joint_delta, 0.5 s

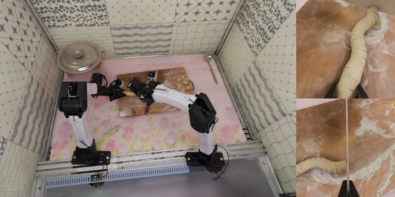R joints 54 113 94 -54 38 58, 340 -13 127, 62 -18 -76, -20 -98 7, 3. L joints 0 115 61 -11 57 62, 390 162 35, 22 -85 -48, -97 -26 0, 26. Camera -185 20 944, 51 -1 -86, 1 -100 2

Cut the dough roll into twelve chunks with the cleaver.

R501493500512490498497 L500500500500499500499
